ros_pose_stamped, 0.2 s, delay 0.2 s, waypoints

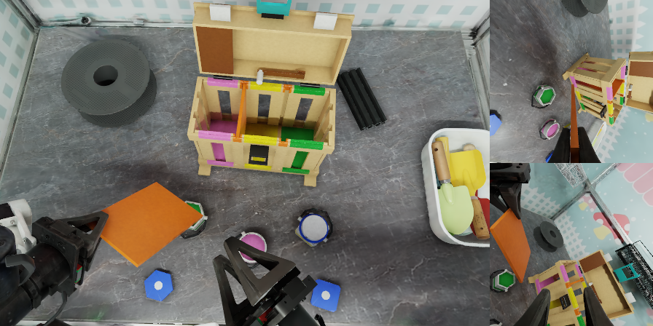R 150 23 311, 74 67 -11, 49 -41 77, 36. L 199 223 220, 67 -29 -68, 60 -32 73, 6. Camera 122 1 729, 33 2 -94, 3 -100 -1
right_pose: {position: {x: 0.1497, y: 0.0232, z: 0.3107}, orientation: {x: 0.513, y: 0.542, z: 0.664, w: 0.051}}
right_gripper: {position: 0.0356}
left_pose: {position: {x: 0.1995, y: 0.2234, z: 0.2203}, orientation: {x: 0.780, y: 0.480, z: 0.229, w: 0.329}}
left_gripper: {position: 0.0059}

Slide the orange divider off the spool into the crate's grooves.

right_pose: {position: {x: 0.1499, y: 0.0241, z: 0.3085}, orientation: {x: 0.517, y: 0.540, z: 0.662, w: 0.048}}
right_gripper: {position: 0.0363}
left_pose: {position: {x: 0.2240, y: 0.1696, z: 0.2823}, orientation: {x: 0.777, y: 0.438, z: 0.231, w: 0.387}}
left_gripper: {position: 0.0000}
